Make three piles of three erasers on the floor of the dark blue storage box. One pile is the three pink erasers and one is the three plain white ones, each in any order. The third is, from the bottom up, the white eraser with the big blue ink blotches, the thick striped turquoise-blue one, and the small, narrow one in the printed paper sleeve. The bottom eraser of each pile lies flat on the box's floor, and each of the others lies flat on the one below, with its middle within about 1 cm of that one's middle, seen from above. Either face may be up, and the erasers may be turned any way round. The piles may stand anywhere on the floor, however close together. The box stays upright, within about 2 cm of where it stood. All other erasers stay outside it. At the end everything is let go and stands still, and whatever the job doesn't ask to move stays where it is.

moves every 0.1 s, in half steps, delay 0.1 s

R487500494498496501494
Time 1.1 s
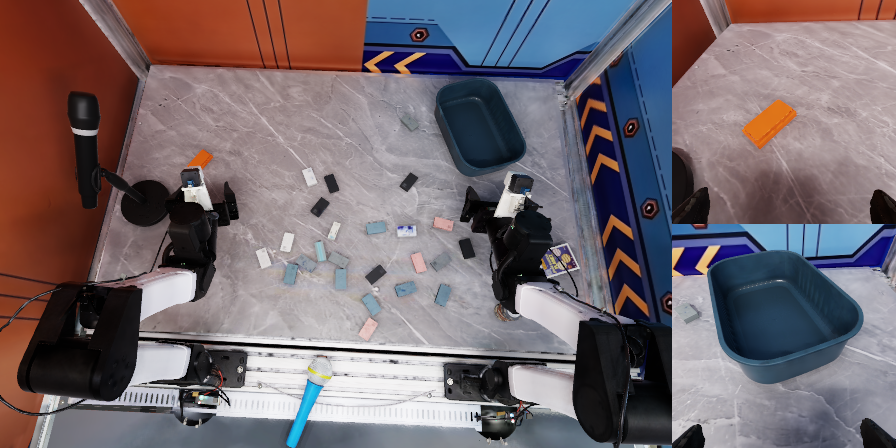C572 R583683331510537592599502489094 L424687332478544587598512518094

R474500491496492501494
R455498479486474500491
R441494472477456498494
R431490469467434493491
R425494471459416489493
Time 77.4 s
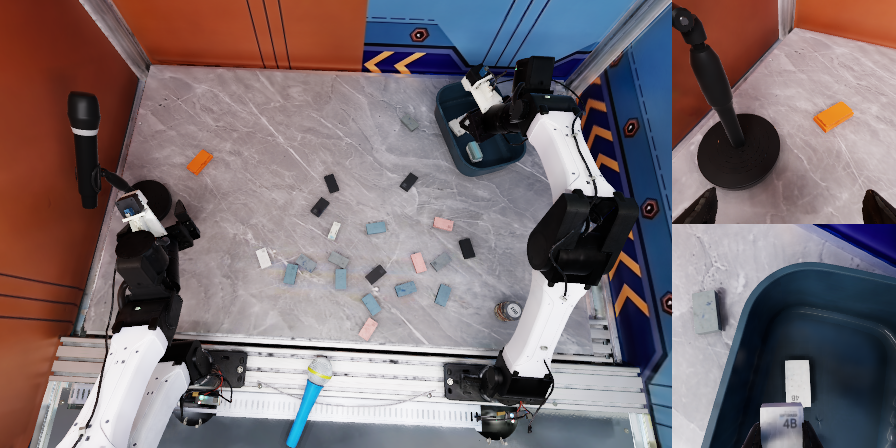C572 R574686376472581551587499549023 L409673312466544583592500538085

R496538534
R494564538
R494570528
R496564519
R499536513
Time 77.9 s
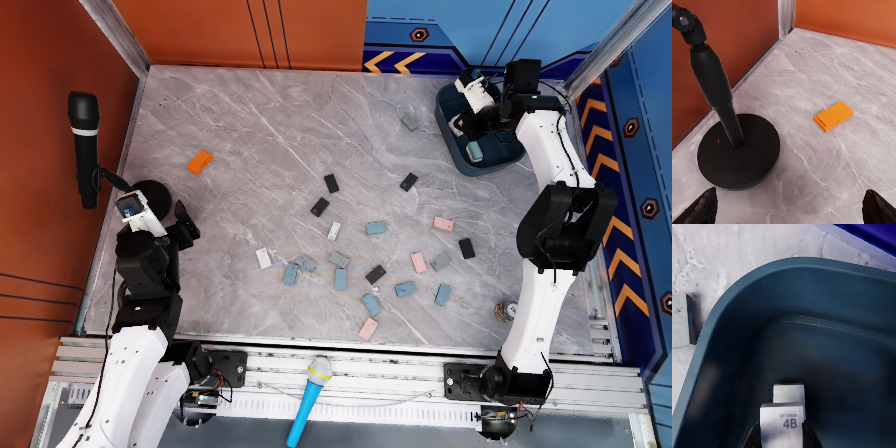C572 R573696381472582550587500550023 L409673312466544583592500538085

R500516514507502500490
R499508510506502498490
R501512504
R500512500
R499512498
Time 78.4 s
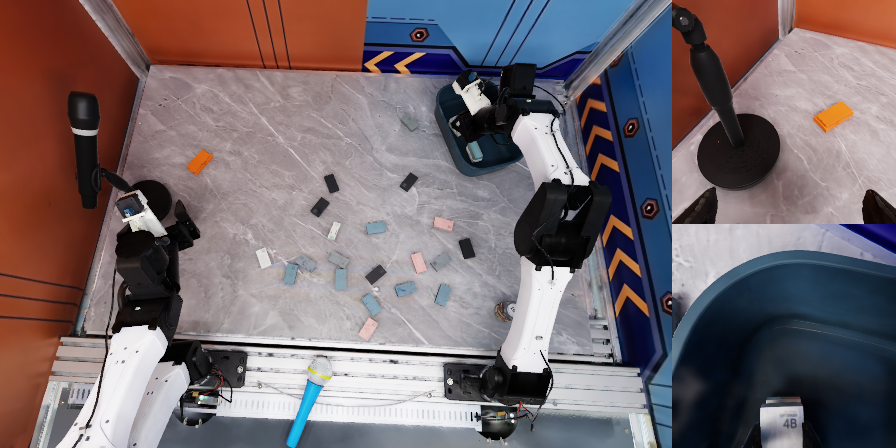C572 R573698383472581552587498550023 L409673312466544583592500538085

R501514497
R499514496
R498512497
R499506498
hold
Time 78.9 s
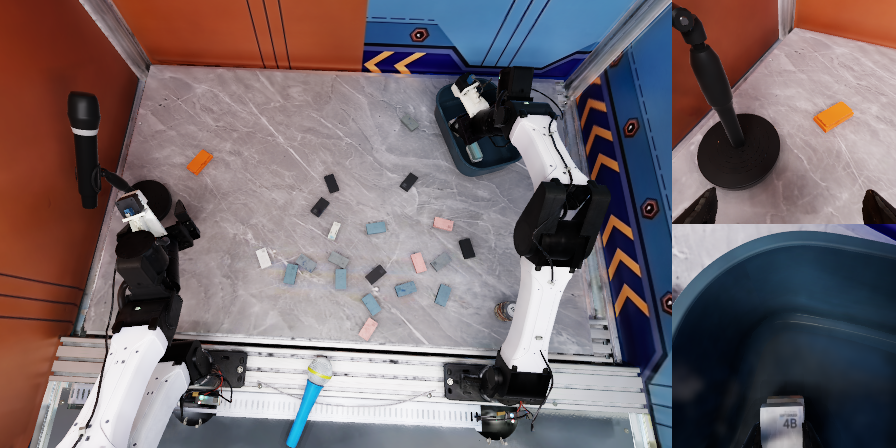C572 R573700383472581551587498550023 L409673312466544583592500538085

hold
hold
hold
hold
R502498499498500501522
R500498500498500501522
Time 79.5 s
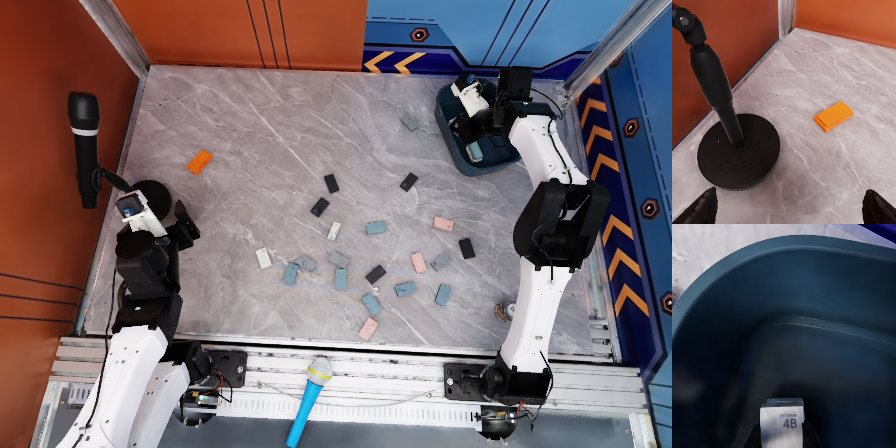C572 R573700383473581552587498549026 L409673312466544583592500538085

R500498500500500500515
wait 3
R500486500
R500472500
R513436479
R527400461
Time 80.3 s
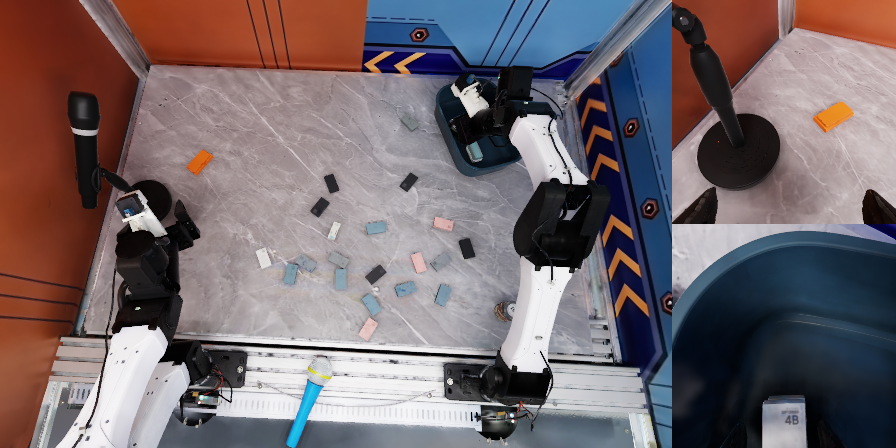C572 R573700383473582551587499549044 L409673312466544583592500538085

R511364430
R496324414507500500500
R452330402511498502500
R417364397511498502500
R382420388506500501500
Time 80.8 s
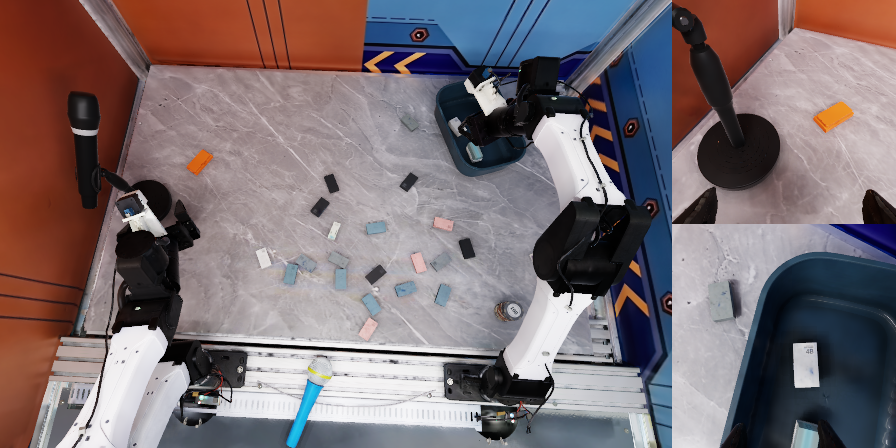C572 R572680369473582550587500548044 L409673312466544583592500538085

R367456394
R369470404504508499500
R380466414510514501500
R383462422513518501500
R384460423516520502500
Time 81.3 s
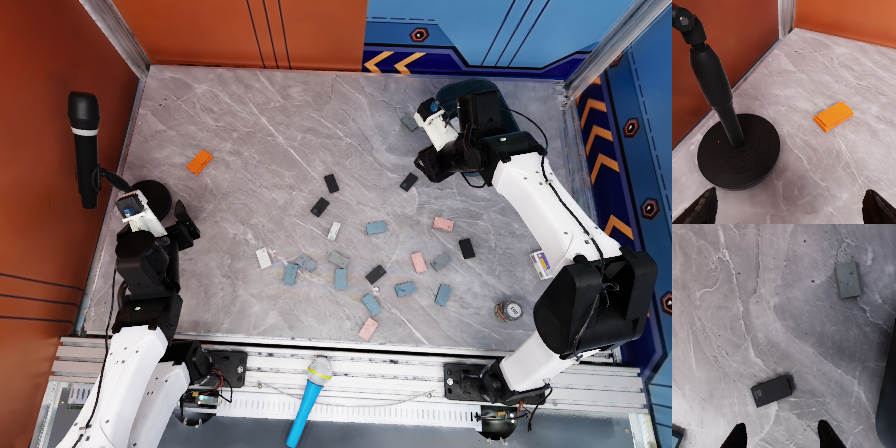C572 R543676344472585545586501552044 L409673312466544583592500538085

R382466427515520504500
R382472427515520504500
R384478426512522504500
R385480428512524504500
R385484428513524506500
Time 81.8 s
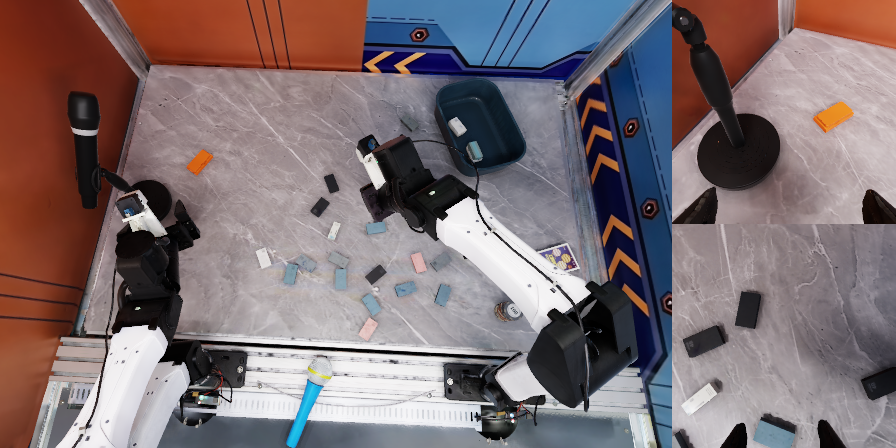C572 R514677325474584547587499550044 L409673312466544583592500538085

R386490429512524507500
R385500435511526505505
R381508440508526504505
R379518441507524503500
R382522439507524503500
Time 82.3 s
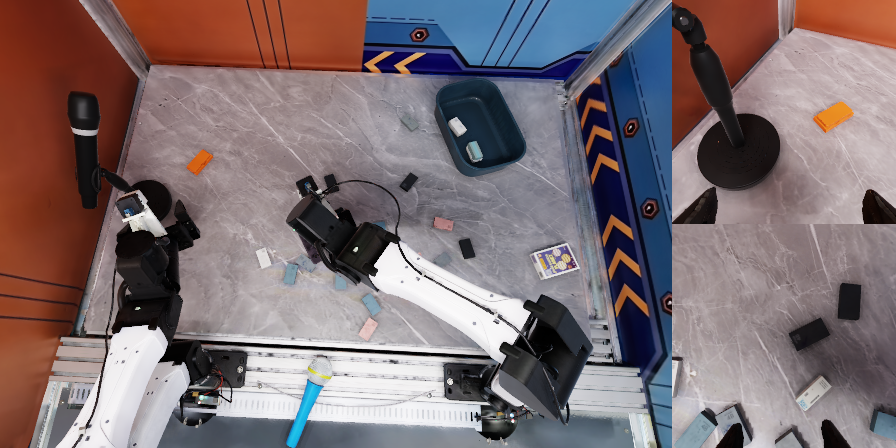C572 R486679306475583551589498546048 L409673312466544583592500538085

R391530445507522503500
R400538451506520501500
R433538472507518500500
R460536493507516500500
R488522508507514500500
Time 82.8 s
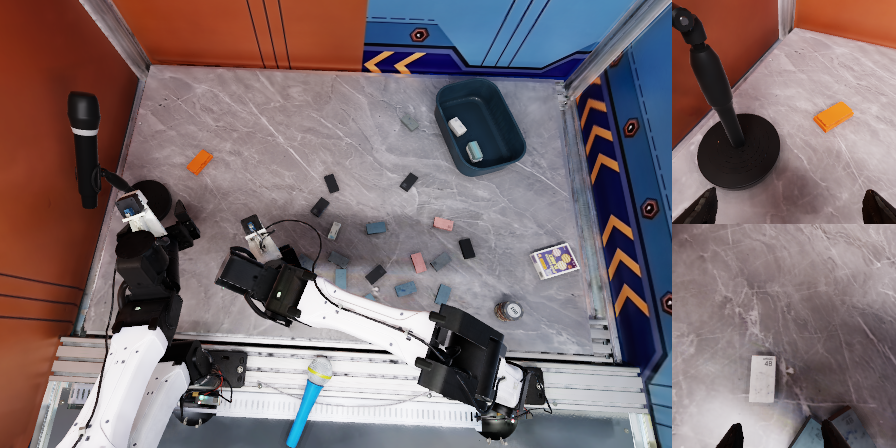C572 R462688292477582552591499542048 L409673312466544583592500538085

R495508518508512502500
R496494519508508502500
R495488518509506503500
R496486519508506502500
R498488518508506502500
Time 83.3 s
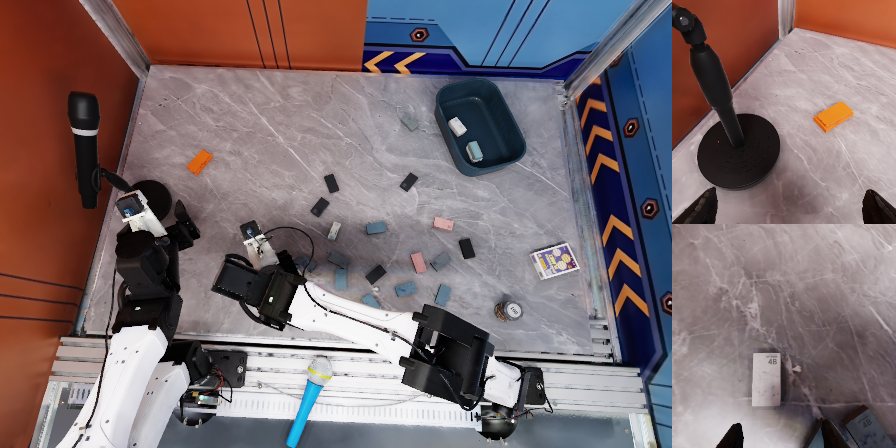C572 R462692291480583553592498538048 L409673312466544583592500538085

R499488517507504503500
R500490514507504500500
R501492512506504501500
R499494510
R499496506
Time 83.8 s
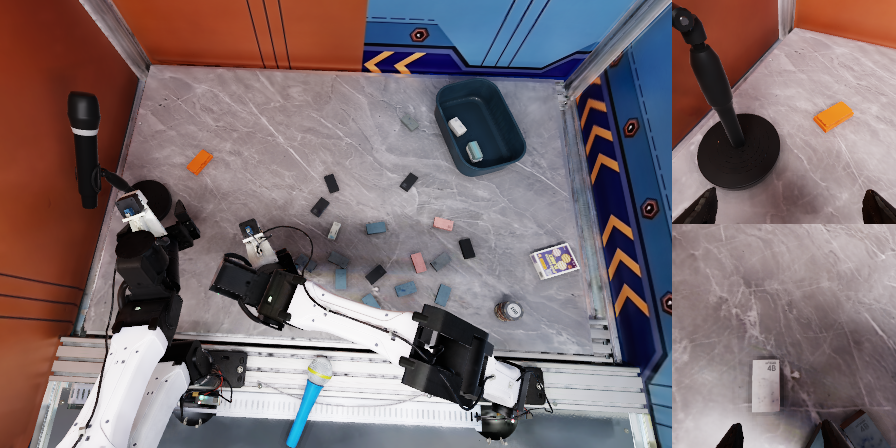C572 R461691293480581555593497537048 L409673312466544583592500538085

R499498506
hold
hold
hold
hold
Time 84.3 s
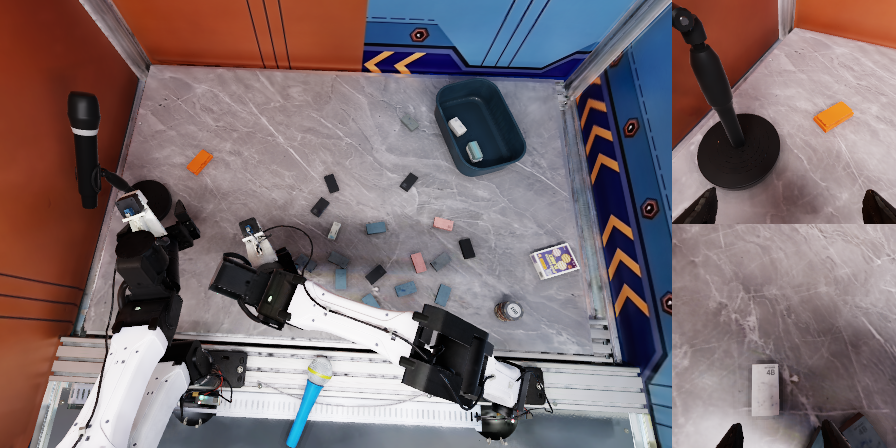C572 R461691293480581556593497536048 L409673312466544583592500538085

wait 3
R491506504
R483514511
R475540517
R472564519
R477568513
R484560506
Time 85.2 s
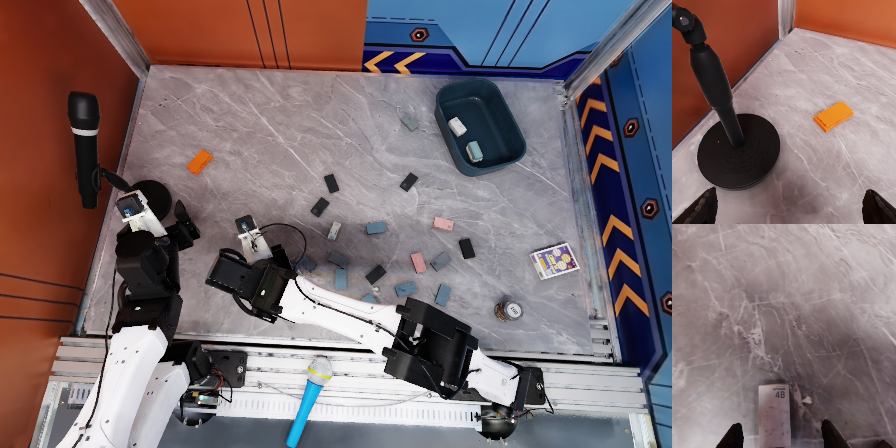C572 R457697296481581556594498535048 L409673312466544583592500538085

R490536499
R490518499
R496510498
R501512494
R506514494
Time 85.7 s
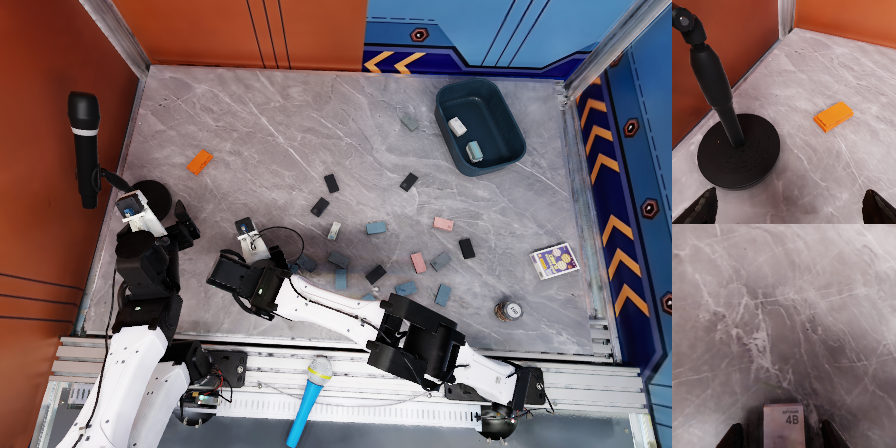C572 R455702298480580557594499535048 L409673312466544583592500538085

R507516493
R509516492
R509516492
R507514493
R502508496
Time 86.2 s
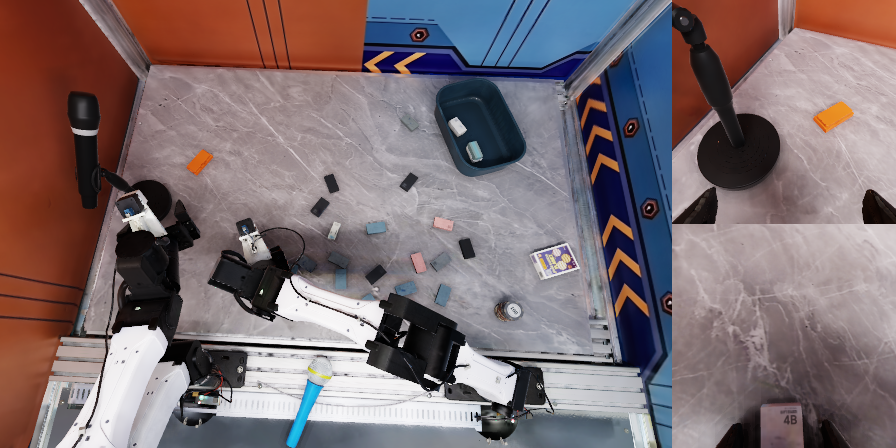C572 R456703297480580556594498535048 L409673312466544583592500538085

R502504496
R502504496
R502504496
R502504496
R502504496
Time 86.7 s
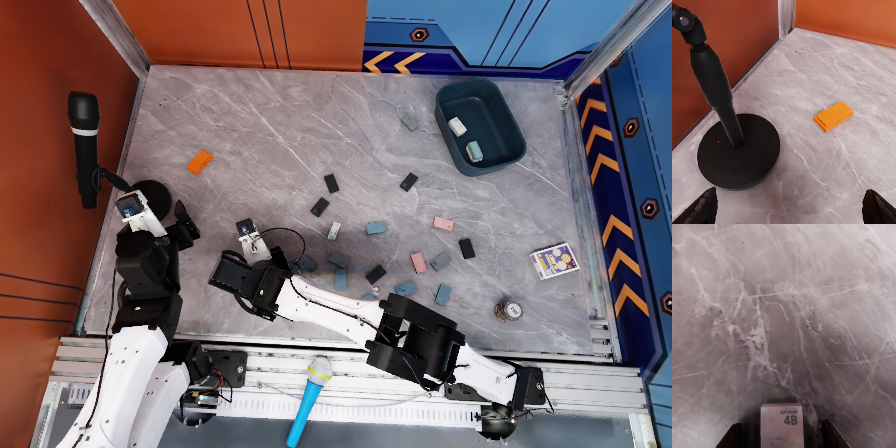C572 R456704297480580556593498536048 L409673312466544583592500538085

R502504496
R502504496
R502504496
R502504496
R502504496
R503504498499500498468
R503504498499500498468
R503504498499500498482
R504504499499502498493
R504504499499502498494
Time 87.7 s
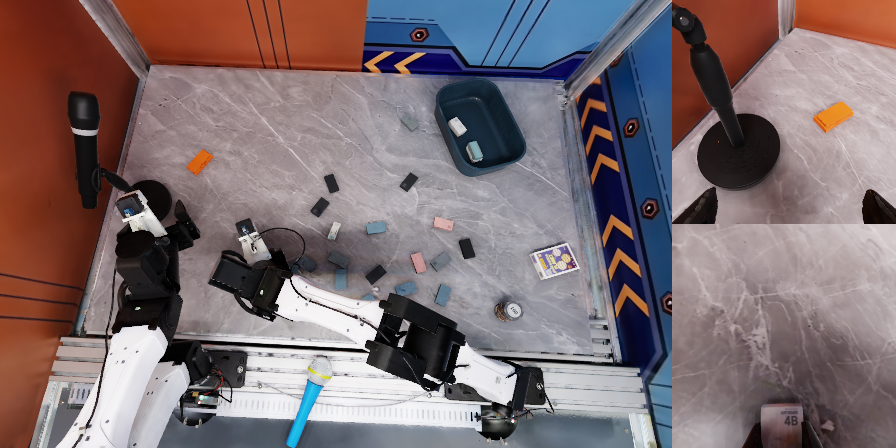C572 R455704297480580556593498536023 L409673312466544583592500538085

R504504499499502498494
R503500498499502498504
R504498499
R502480499
R503462501
R533446507
R562428517
R600412542
R618394573507500507500
R616384598511498512490
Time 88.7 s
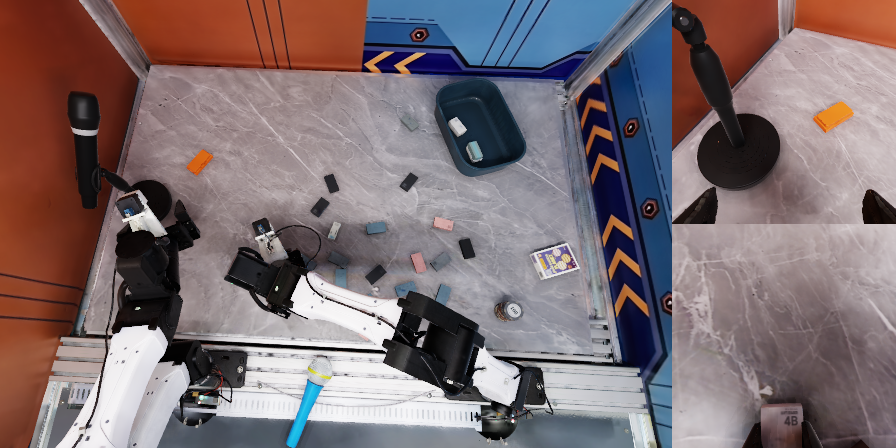C572 R469703297487585551593493536023 L409673312466544583592500538085

R604376609515494519490
R594380608517490522504
R590388603519486521500
R591396605519484518500
R593398607519482518490
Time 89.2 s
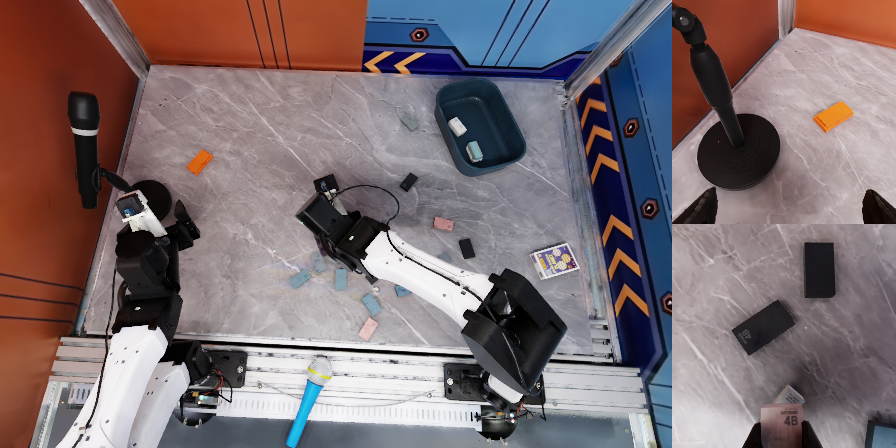C572 R499693315488587549594494534023 L409673312466544583592500538085

R595402610521480517490
R596402609522480514504
R598406608523478513500
R599406609522478512500
R600402614524478511490
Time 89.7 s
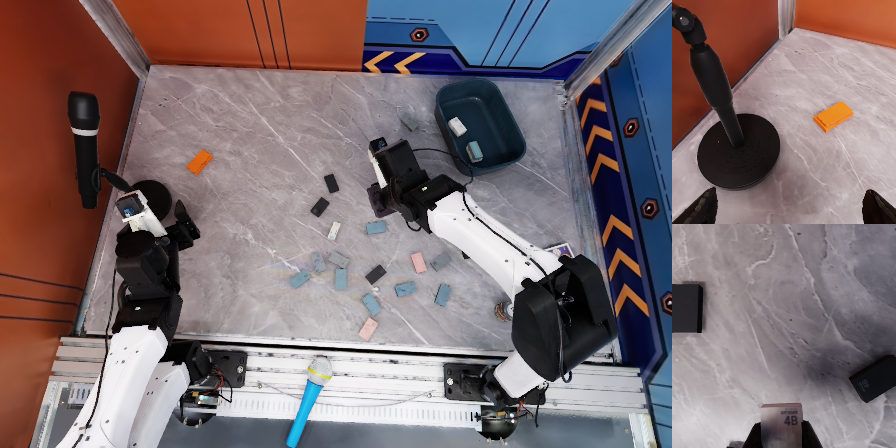C572 R526689333484587546593498537023 L409673312466544583592500538085

R599402619527478511490
R600422618524478508504
R606448612517478503500
R609464610513480501490
R609464610516480502490
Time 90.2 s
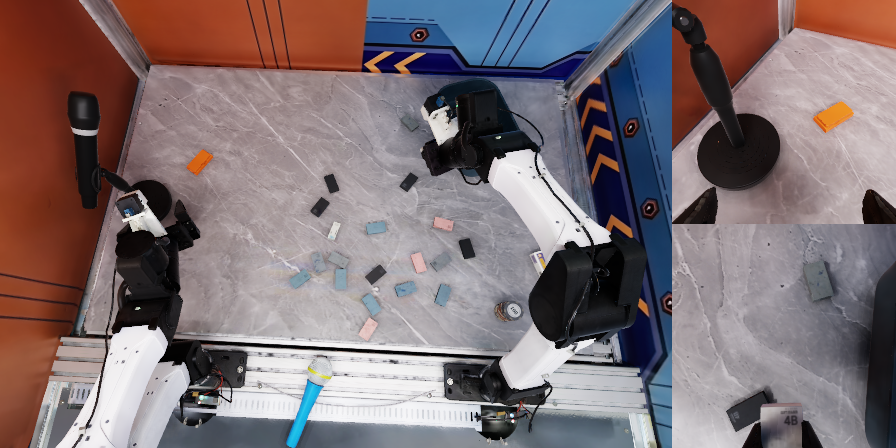C572 R551681354478584549591500541023 L409673312466544583592500538085

R601470605516482502504
R591480600516482502500
R559490578514484500490
R534496559514486500490
R509490535513490498504
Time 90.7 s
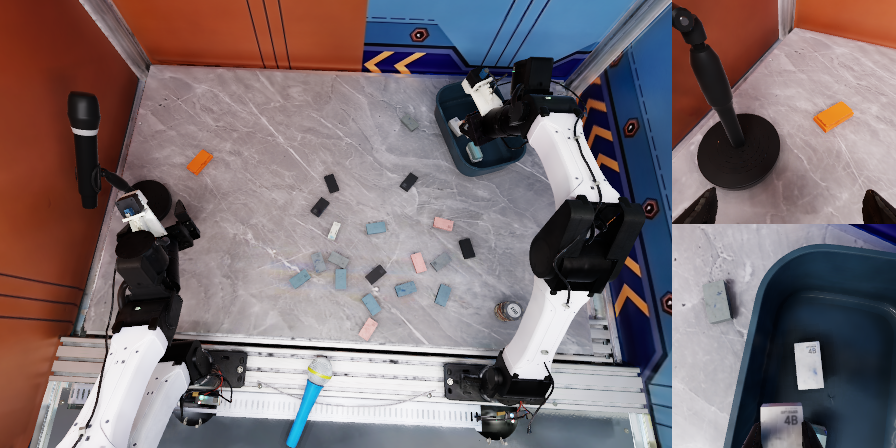C572 R573685372475584548589501545023 L409673312466544583592500538085

R496476534517492501500
R495462532519494499490
R496456534519494499490
R496456534519496499504
R498456533519496499500
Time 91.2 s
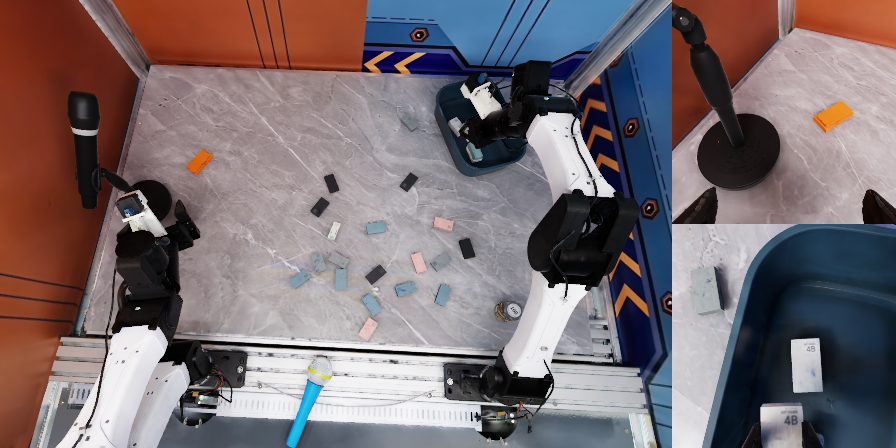C572 R574689372473585546588502548023 L409673312466544583592500538085

R498458530517498501490
R497458531517498501490
R497462528517498501504
R497472521513498501500
R498484511507498500490
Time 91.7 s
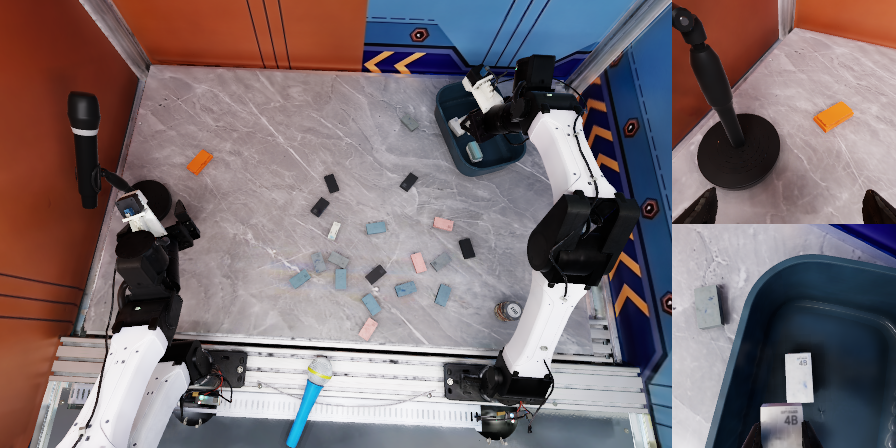C572 R574685375473582550588500548023 L409673312466544583592500538085

R499488506
R501490504504500499504
R501494502
R500496500500500500490
R501498497
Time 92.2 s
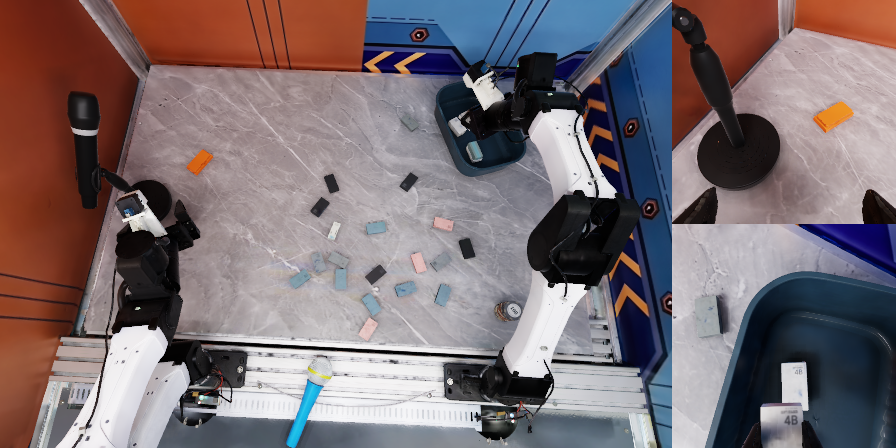C572 R574684376472581552587498549023 L409673312466544583592500538085

R499498496500500500504
R499498496
R499498496500500500490
R499498496
R499498496500500500504
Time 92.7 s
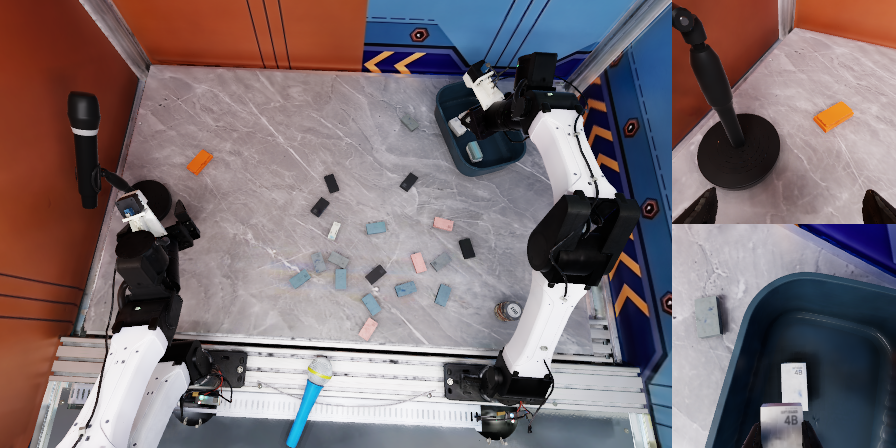C572 R574684376472581552587498549023 L409673312466544583592500538085

R499498496
R501496497500500500490
R500492500
R501490502502500499504
R501490502
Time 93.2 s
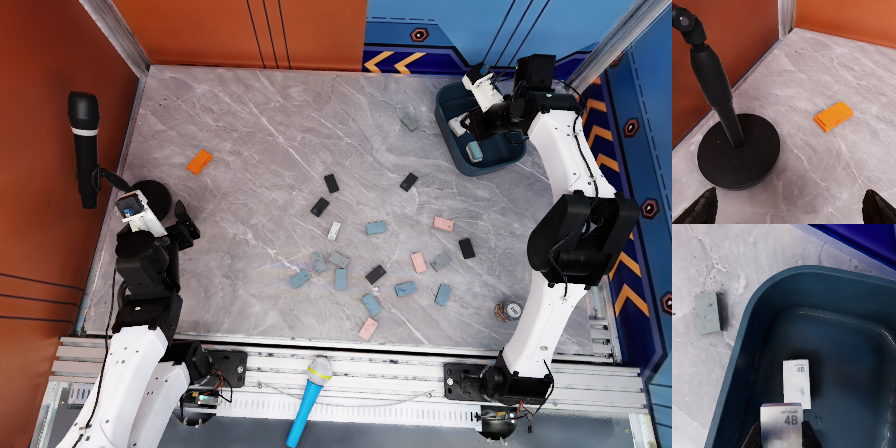C572 R573685376472581551587499549023 L409673312466544583592500538085

R498496511502500499490
R496504522
R494528538502500499504
R494560549
R494600535491500501490
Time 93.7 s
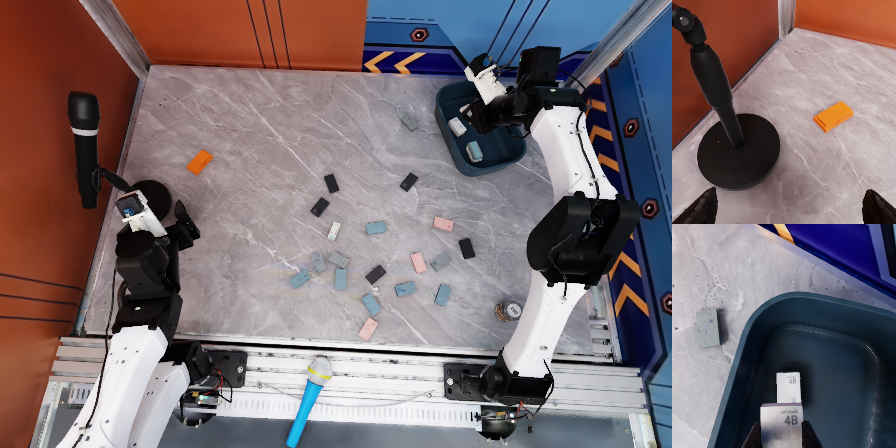C572 R573680380472578556587496549023 L409673312466544583592500538085

R496620519487502502490
R497600507488502501504
R499572506493502500500
R499556506496502501490
R498556504493502500490
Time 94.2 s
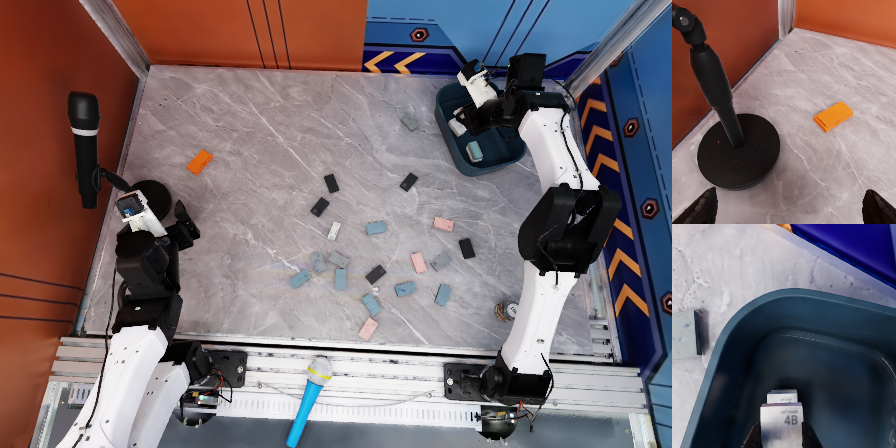C572 R573689383472579554587496550023 L409673312466544583592500538085

R497558499491502501504
R499556498490502499500
R498556497490502499490
R498556497490502499490
R498552497491502501504
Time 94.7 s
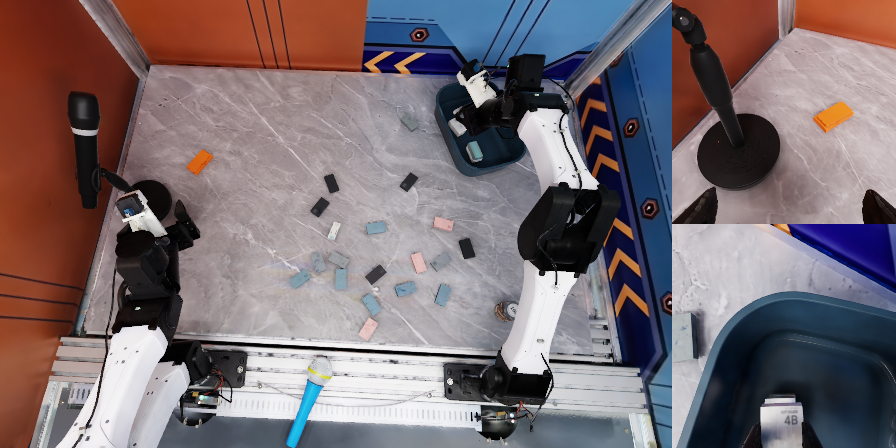C572 R573691384472579555587496550023 L409673312466544583592500538085

R501536497493502500500
R503516498497502499490
hold
R503492501502502499504
R503492501
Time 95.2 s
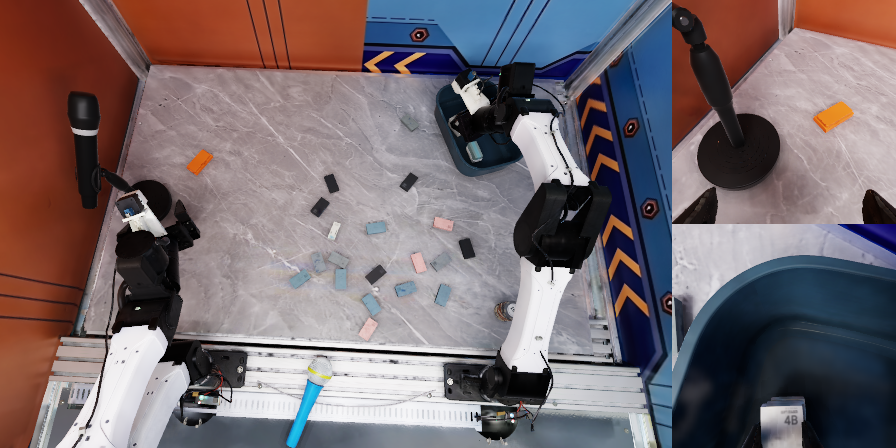C572 R572697383472581552587499549023 L409673312466544583592500538085

R503492501500500500490
R501490502
R501490502500500500504
R501490502
R501490502502500499490
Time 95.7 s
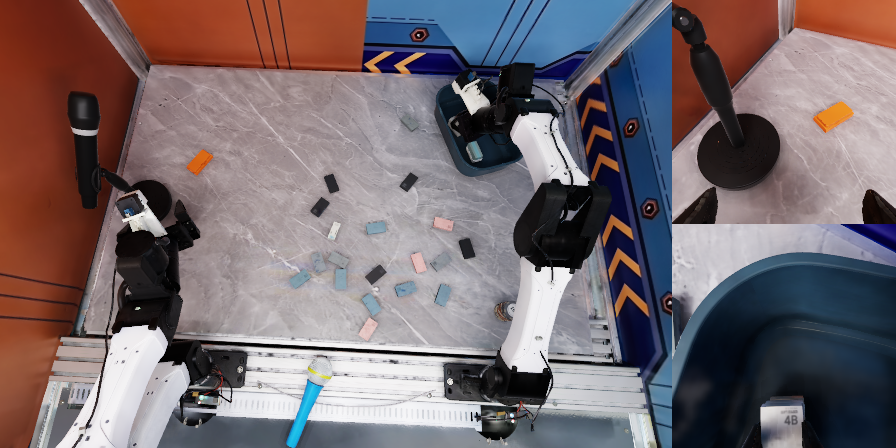C572 R572698383472581551587499549023 L409673312466544583592500538085

R501492502
R501494502502500499504
R501494502
R500494500501500502522
R500494500501500502522
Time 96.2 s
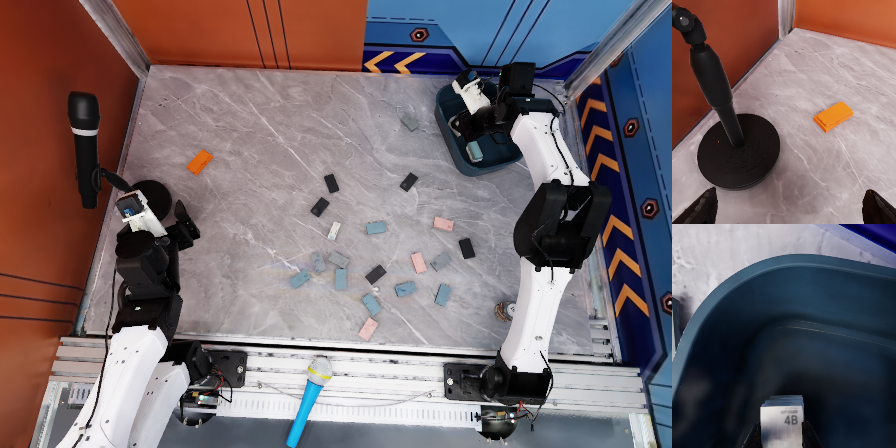C572 R573697383473581551587498549026 L409673312466544583592500538085

R500494500501500502514
R500494500
R498494501
R500494500
R498482501
R500470500
R510432479
R523402456
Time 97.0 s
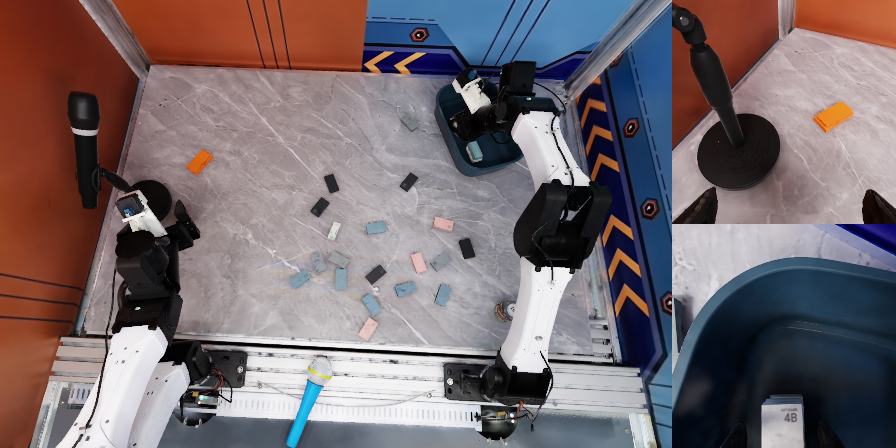C572 R573696383473581551587499549044 L409673312466544583592500538085

R508382415
R496374385
R465406360502490499500
R442442356502484499500
R425482355498462497500
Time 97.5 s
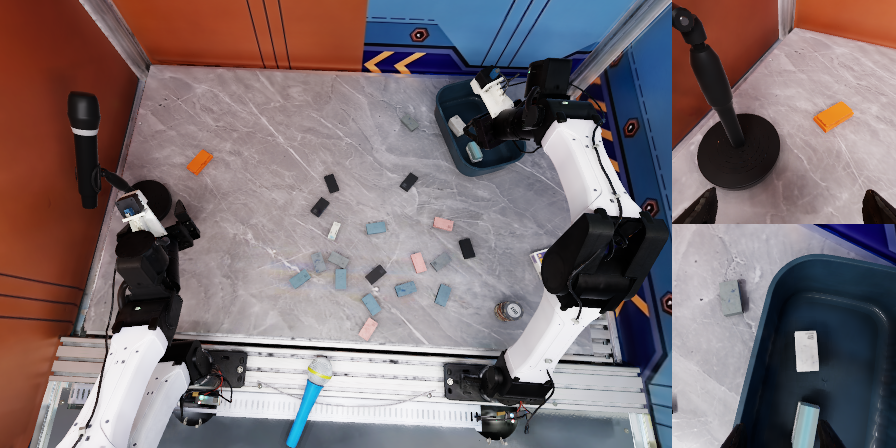C572 R573676364473581552588499548044 L409673312466544583592500538085

R418502362498444497500
R421508370497426495500
R424512363496416493500
R420512358496408493500
R419516350496404493500
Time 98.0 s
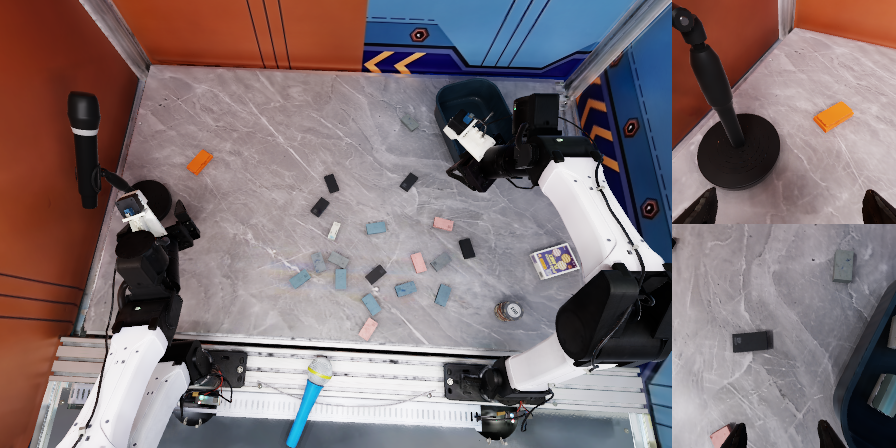C572 R559674338460583538565497576044 L409673312466544583592500538085

R419518345493400493500
R422520343493400493500
R426522342493400493500
R430522337493402493500
R433522338493404493500
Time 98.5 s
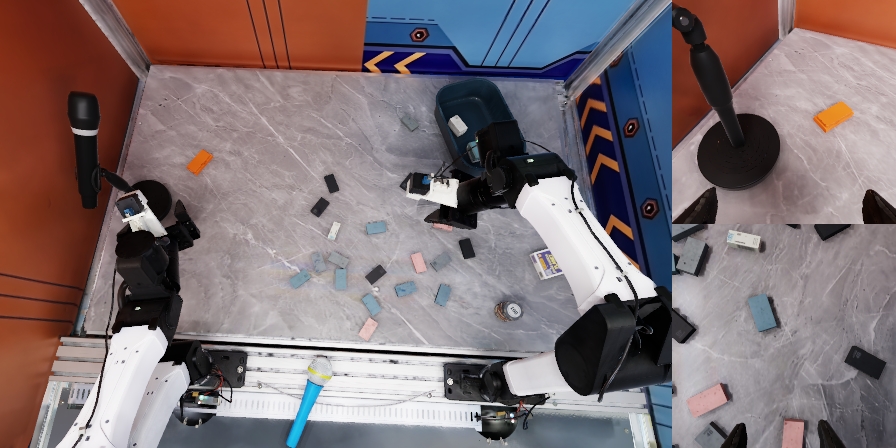C572 R543676312450586510511495599044 L409673312466544583592500538085

R437522340494404492500
R441524342494406492505
R446528346496406491505
R451532347497410488500
R454536348498414487500
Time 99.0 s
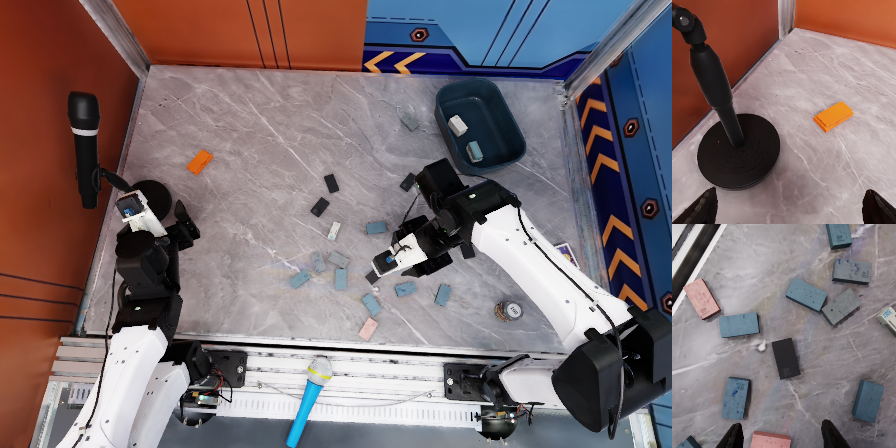C572 R527679284456588481451494587048 L409673312466544583592500538085

R457542353498430487500
R461548362498444489500
R476546398499468491500
R483544432500486493500
R496536464498498494500
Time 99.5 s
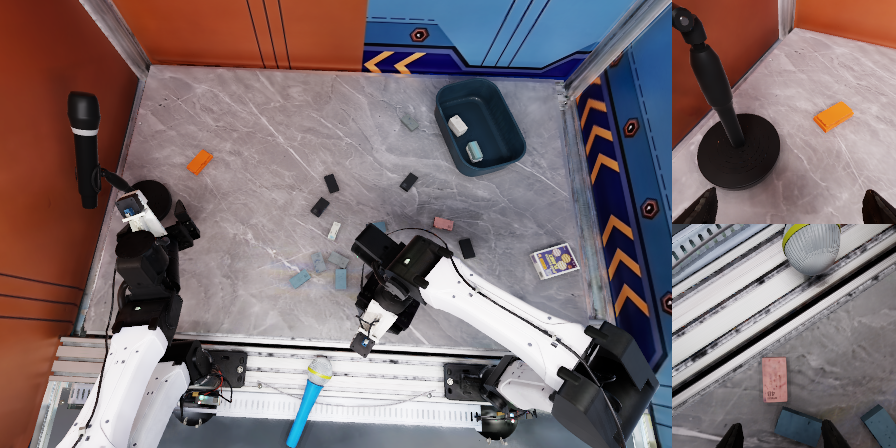C572 R516687258472590466418496557048 L409673312466544583592500538085

R503530483
R508520490498502494500
R512516489497502492500
R517514486496500491500
R519514485496500491500
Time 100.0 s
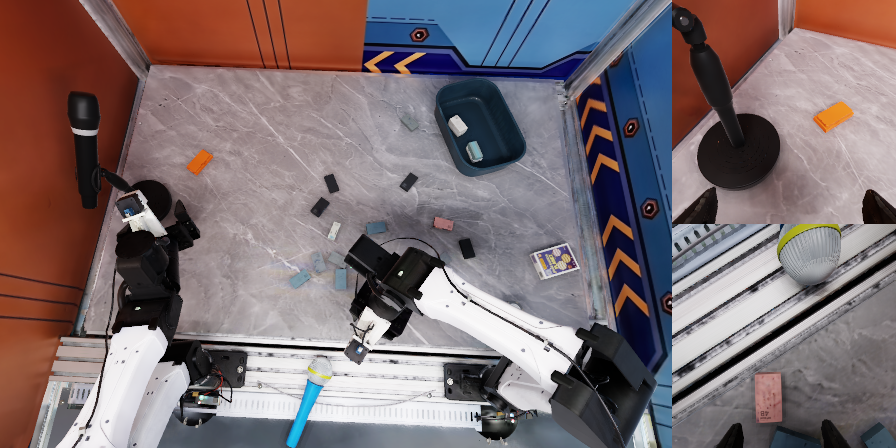C572 R513689257470590468419494558048 L409673312466544583592500538085

R521514484494500492500
R519514482494500492500
R517510486494500492500
R511504491497500495500
R508502494
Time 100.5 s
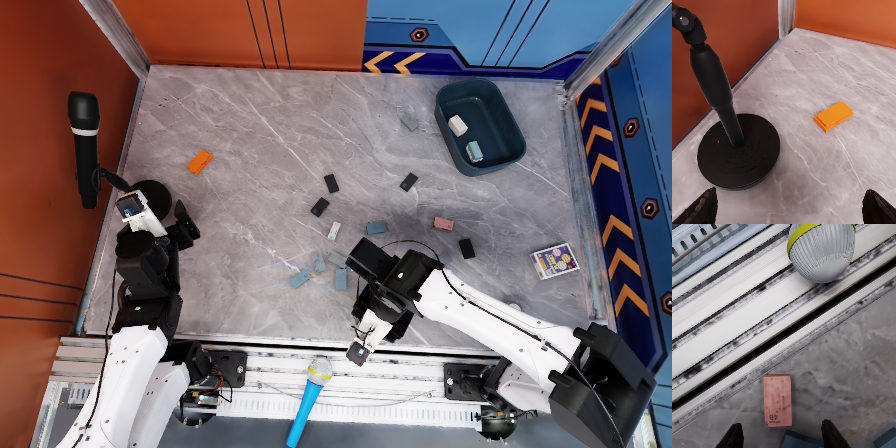C572 R515691255472590467419496558048 L409673312466544583592500538085

R507502496
R505502497
R503502498
hold
hold
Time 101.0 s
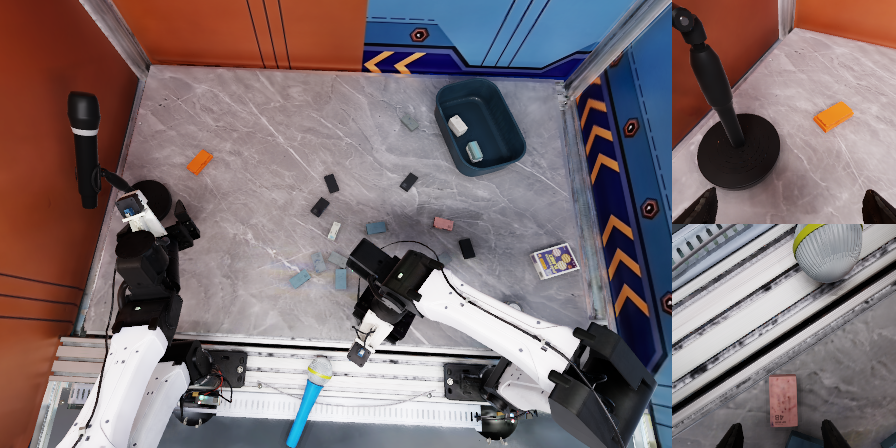C572 R516691255473590466419498558048 L409673312466544583592500538085

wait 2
R498510501
R498522501
R497546502
R493566507
R489570509
R486562512
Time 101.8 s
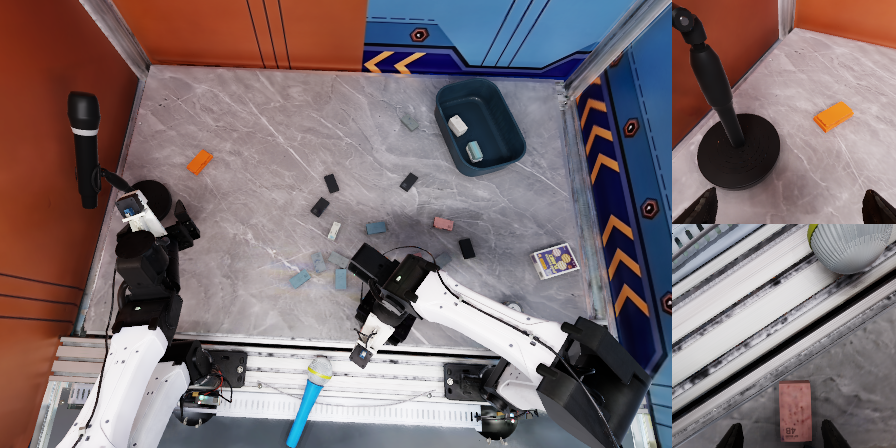C572 R518697253475590464419501558048 L409673312466544583592500538085

R483542514506500506500
R483530514506500506500
R486520512
R488514508
R492512506
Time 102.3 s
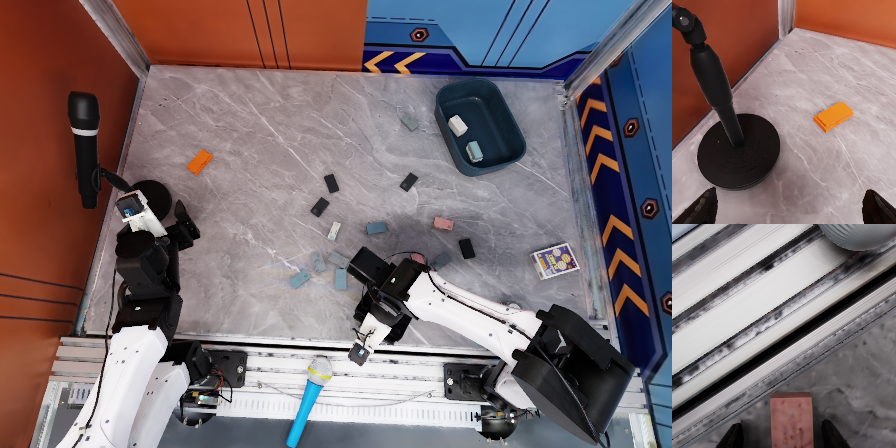C572 R517703254474590466419499558048 L409673312466544583592500538085

R493510504
R495510503
R495510503
R497508502
R497506502
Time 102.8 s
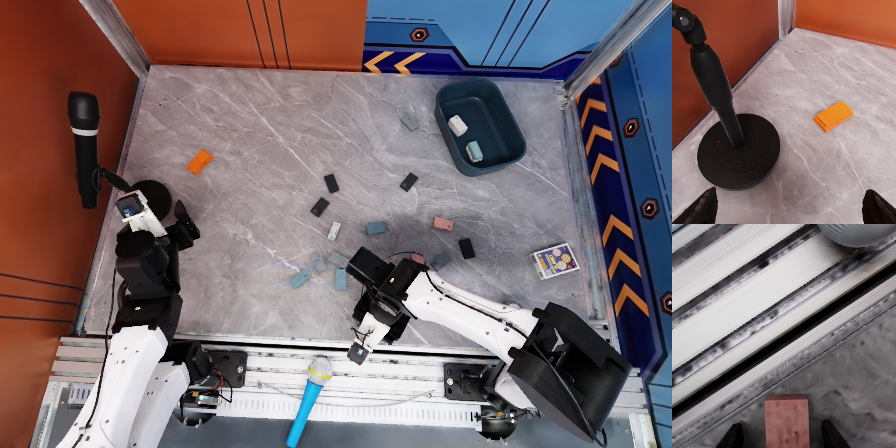C572 R516704255474590466419498558048 L409673312466544583592500538085

R497504502
R497504502
R498504501
R498504501
R500504500
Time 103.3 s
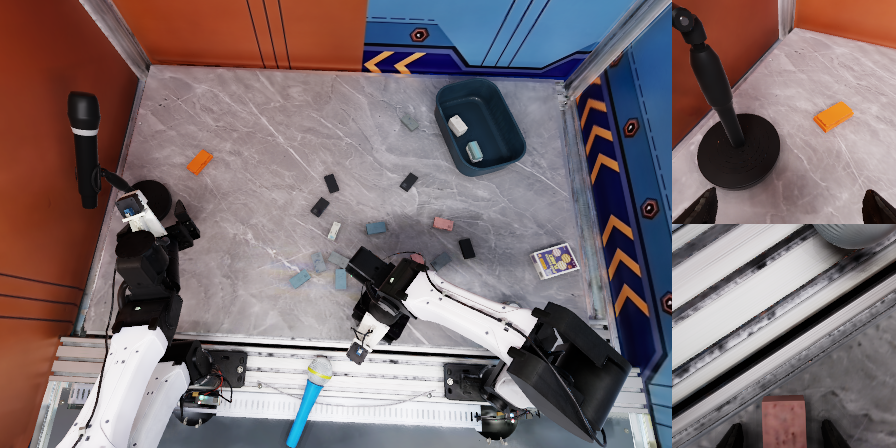C572 R516704255473590466419498558048 L409673312466544583592500538085

R500504500
R500504500
R501504502
R501504502
R501504502
R501506502
R500510500
R500510500499500498468
R501508502499500498468
R502508503502500499482
R505508504503500498493
R505508504503500498493
